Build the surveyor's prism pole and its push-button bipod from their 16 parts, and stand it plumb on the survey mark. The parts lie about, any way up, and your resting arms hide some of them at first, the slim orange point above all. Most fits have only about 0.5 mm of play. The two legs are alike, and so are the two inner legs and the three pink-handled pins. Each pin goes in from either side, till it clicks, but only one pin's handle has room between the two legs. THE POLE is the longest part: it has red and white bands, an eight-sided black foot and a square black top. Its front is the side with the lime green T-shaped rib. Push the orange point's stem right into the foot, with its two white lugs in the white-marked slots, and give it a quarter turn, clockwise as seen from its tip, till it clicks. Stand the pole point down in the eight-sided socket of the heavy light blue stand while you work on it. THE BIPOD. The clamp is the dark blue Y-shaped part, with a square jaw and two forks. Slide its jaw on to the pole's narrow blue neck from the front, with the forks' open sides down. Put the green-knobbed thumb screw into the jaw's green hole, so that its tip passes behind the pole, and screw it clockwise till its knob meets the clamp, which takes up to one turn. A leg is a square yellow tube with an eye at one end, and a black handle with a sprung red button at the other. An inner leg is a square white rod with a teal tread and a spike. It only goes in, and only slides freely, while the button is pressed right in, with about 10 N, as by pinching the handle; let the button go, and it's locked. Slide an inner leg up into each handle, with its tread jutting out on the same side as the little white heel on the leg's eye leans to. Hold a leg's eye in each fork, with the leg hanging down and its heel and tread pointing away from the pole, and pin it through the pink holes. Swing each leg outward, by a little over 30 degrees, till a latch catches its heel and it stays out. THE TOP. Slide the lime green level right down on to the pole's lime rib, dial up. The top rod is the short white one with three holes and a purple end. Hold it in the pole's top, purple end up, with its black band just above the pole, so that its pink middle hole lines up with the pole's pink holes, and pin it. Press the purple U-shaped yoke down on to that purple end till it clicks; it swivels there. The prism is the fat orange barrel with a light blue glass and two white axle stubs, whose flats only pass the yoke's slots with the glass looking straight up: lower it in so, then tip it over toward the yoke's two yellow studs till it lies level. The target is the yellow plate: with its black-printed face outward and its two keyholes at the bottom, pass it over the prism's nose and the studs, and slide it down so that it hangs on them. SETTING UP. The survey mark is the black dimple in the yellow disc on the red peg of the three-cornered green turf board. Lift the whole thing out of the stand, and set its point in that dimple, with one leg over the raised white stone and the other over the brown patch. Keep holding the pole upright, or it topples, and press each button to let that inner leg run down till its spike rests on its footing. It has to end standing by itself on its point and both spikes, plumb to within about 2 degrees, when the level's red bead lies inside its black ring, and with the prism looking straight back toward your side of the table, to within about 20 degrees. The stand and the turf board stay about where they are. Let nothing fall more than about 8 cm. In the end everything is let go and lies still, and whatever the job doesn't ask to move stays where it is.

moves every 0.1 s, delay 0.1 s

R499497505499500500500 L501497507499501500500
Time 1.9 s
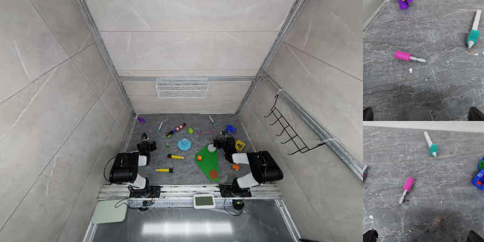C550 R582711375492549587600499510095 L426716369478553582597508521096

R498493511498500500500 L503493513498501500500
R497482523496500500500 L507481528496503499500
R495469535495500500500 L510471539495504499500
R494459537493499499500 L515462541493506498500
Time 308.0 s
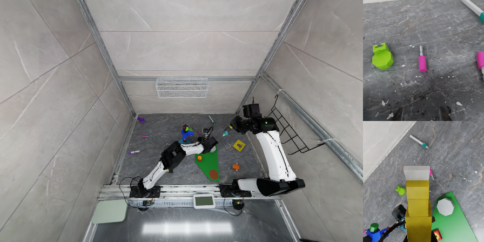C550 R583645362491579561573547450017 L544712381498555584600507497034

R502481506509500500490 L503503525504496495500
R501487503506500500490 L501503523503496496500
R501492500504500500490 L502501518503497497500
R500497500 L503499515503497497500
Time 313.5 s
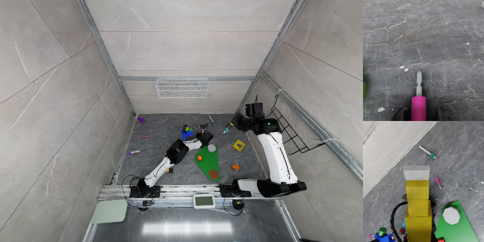C550 R583640364492573567573551454017 L544727401496552586600501505034

L500497501
L500497501
L500497501
L500497500
L500497500
L500498500
L500498500
L500497500
L500497500501500500466
L500498500501500500466
L501497500501500500487
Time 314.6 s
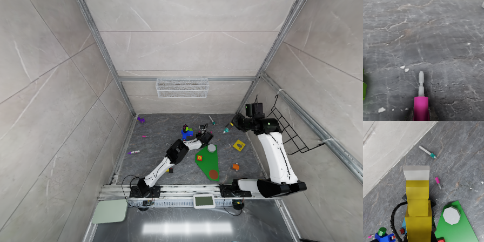C550 R583640364492573567573551454017 L544727402496551586600500505013

L500497500500500500488
L501497500500500500488
L501497500500500500488
L500493499
L500490499
L500477497499501501490
L500464495
L499454486498502503490
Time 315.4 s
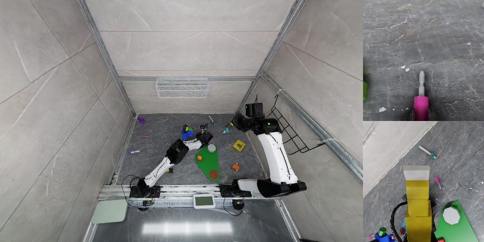C550 R583640364492573567573551454017 L543726401495552585600502505013

L499449478498504505490
L498458477498504505490
L499468468498505508490
L498476462497506511490
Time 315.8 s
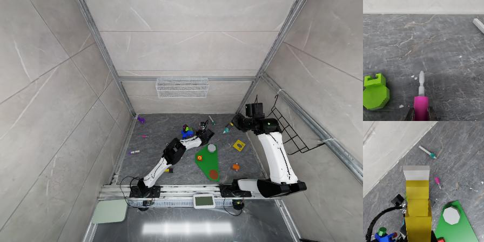C550 R583640364492573567573551454017 L542710397497552585600503502013

L495479456496506513490
L496481469497504510490
R497502501501498500490 L495476470498504509490
R495504501502497501490 L492474469499504510490
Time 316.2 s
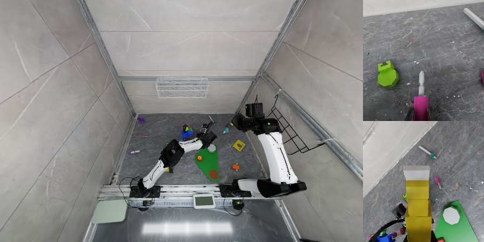C550 R583640364492574567573550454017 L542707387497555584599512496013

R493504501503495501490 L489474461498505513490
R494497502505496501490 L493478469499504510490
R490495504508492501490 L494476468499505510490
R485499505510489502490 L491478467499505512490
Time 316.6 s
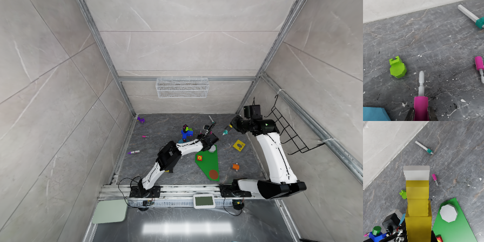C550 R583644363490575565574550454017 L541698377498556583597520489013

R481504505511485502490 L488477461498505514490
R484499506510488502490 L491481470499504511490
R482496509512487502490 L490479469500504511490
R479496510514485502490 L487479467500504513490
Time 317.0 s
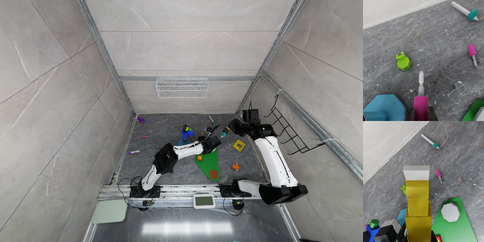C550 R579649363483573567577552463017 L541692368498557582595527484013

R476502508514483503490 L485477462499505515490
R480497507513486502490 L489481470500504512490
R479495508515485502490 L486480469501504512490
R476496509517483503490 L482480469501503513490
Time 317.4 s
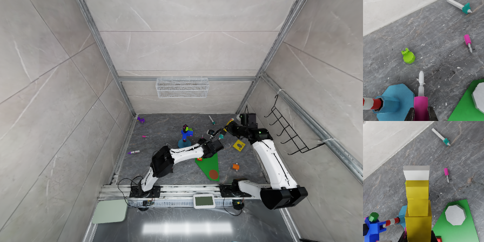C550 R576655364475569568579555474017 L539686358498557582591535478013

R476498507516482503490 L480481468501503514490
R472501508517480503490 L470484471504501512490
R469501509520478503490 L459490477507499510490
R473496508518481502490 L462495486506497508490
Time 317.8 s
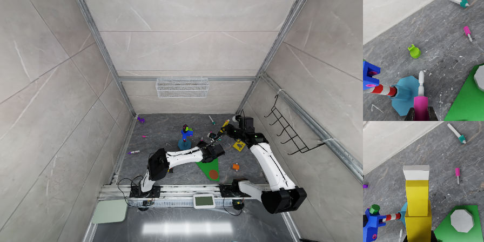C550 R570662364463563569581558490017 L532682349495556583585545475013

R473494508519481502490 L463497495508495504490
R471491509521480502490 L464500500510494501490
R473494506519481502490 L465504500509495501490
R470499504520479502490 L475499506509495499490
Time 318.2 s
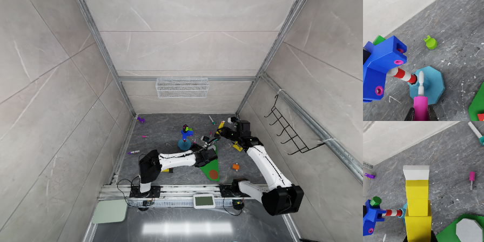C550 R566667365454556569580559505017 L522684347490552585583551479013

R467498505523477503490 L485494512509496497490
R464503505524475503490 L490494515507496497490
R462504506525474502490 L493495514505497499490
R462503507527474502490 L498494509504498500490
